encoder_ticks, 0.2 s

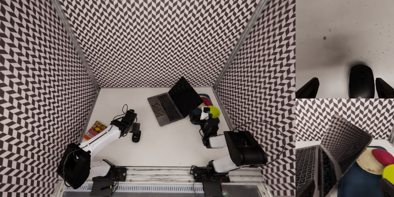R joints 2 89 14 65 -2 2, 376 -291 126, 98 5 -17, 4 -100 -4, 92. L joints -29 75 44 -32 -11 -18, 279 186 90, 48 -5 -88, -14 -99 -2, 84. Camera -105 48 874, 63 3 -78, 1 -100 -3
2069,3061,2211,2791,2031,2074,92,1715,2899,2548,1687,1923,1845,84

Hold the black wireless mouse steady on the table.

2069,3061,2211,2791,2031,2074,92,1689,2944,2608,1559,1949,1796,84
